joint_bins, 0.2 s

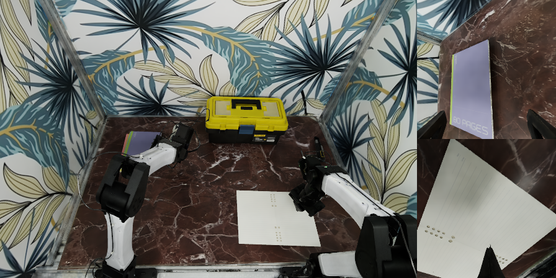R joints 2 79 48 -59 0 62, 214 -296 71, 0 1 -100, -87 -50 0, 0. L joints -23 116 80 -23 -41 4, 477 219 93, 61 44 -66, -7 -80 -60, 94. Camera -116 48 897, 62 -2 -78, -1 -100 1

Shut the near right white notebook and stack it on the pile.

128 128 128 128 128 128 0 108 129 138 91 141 89 255
